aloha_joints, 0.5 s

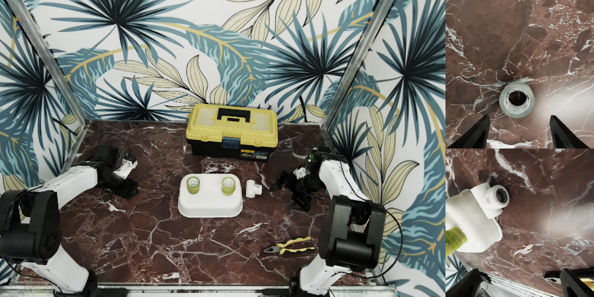R joints -13 94 68 -65 -31 15, 294 -280 108, 8 50 -86, -44 -76 -48, 85. L joints -3 95 58 -34 6 16, 353 271 49, 30 -11 -95, -34 -94 0, 69. Camera -115 -58 883, 62 -2 -78, 0 -100 3
[-0.046, 1.667, 1.015, -0.588, 0.096, 0.282, 0.77, -0.219, 1.636, 1.180, -1.127, -0.535, 0.260, 0.95]

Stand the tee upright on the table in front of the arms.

[-0.046, 1.665, 1.016, -0.587, 0.095, 0.279, 0.78, -0.121, 1.758, 1.326, -1.099, -0.577, -0.802, 0.94]
